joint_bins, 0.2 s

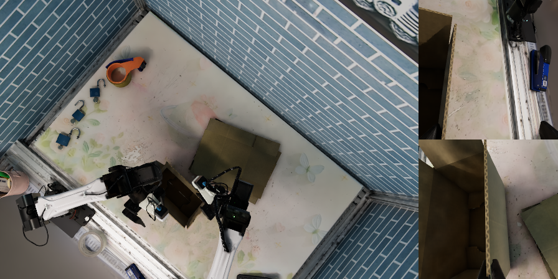R joints 19 119 108 -76 -43 -58, 350 -63 166, -19 66 -72, 94 -8 -32, 2. L joints -33 96 82 -68 47 49, 205 25 193, -32 -66 -68, -92 7 37, 89. Camera 445 -27 1355, 6 5 -100, 62 -79 0

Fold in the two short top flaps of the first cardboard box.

128 128 128 128 128 128 0 127 126 126 128 127 128 250
